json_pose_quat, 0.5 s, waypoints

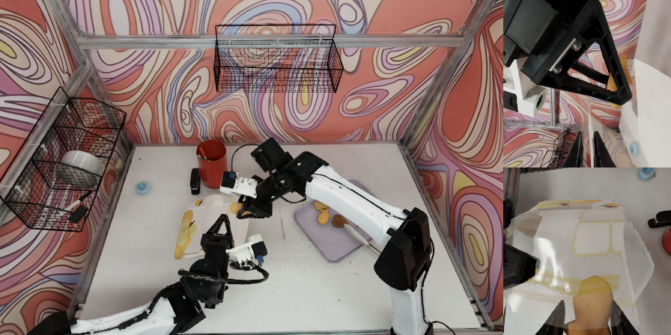R 306 97 211, 0 63 -78, 100 -7 -6, 43. L 261 141 238, 99 -12 2, 2 -7 -100, 11. Camera -109 71 890, 64 0 -77, -1 -100 -1
{"right": {"position": [0.306, 0.097, 0.211], "rotation": [0.248, -0.697, -0.634, -0.224], "gripper": 0.043}, "left": {"position": [0.261, 0.141, 0.238], "rotation": [0.456, -0.482, 0.505, -0.551], "gripper": 0.011}}

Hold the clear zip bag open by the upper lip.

{"right": {"position": [0.308, 0.109, 0.191], "rotation": [0.248, -0.703, -0.630, -0.219], "gripper": 0.000}, "left": {"gripper": 0.000}}
